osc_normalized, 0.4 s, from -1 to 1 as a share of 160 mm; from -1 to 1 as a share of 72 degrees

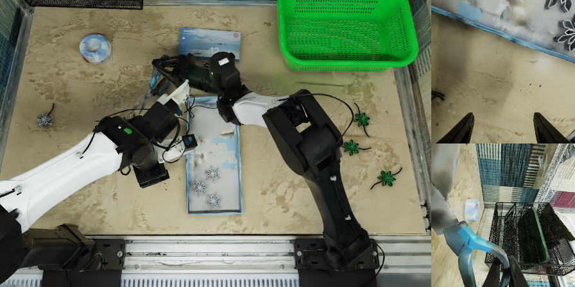R 451 132 131, 33 94 -2, -4 4 100, 8. L 210 140 76, 10 -3 -99, -94 -34 -9, 70. Camera 1 -2 870, 31 -1 -95, 0 -100 1

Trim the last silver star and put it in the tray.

[0.000, 0.000, 0.000, 0.000, 0.000, 0.000, 1.00, 0.169, 0.610, -0.015, 0.004, 0.017, 0.125, -0.51]
